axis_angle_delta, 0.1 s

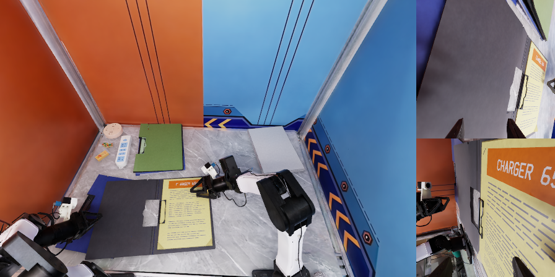R 309 -7 64, -10 91 -40, 7 -40 -92, 55. L 200 366 79, 55 -52 -65, 26 -64 72, 39. Camera -56 -40 835, 65 -2 -76, -2 -100 1

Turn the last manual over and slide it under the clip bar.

right position: 1.0 0.4 -2.5; rotation: -0.69 0.47 -0.55 4.4; gripper: 5.6
left position: 0.7 3.7 1.3; rotation: -0.01 -0.98 -0.18 14.4; gripper: 4.0
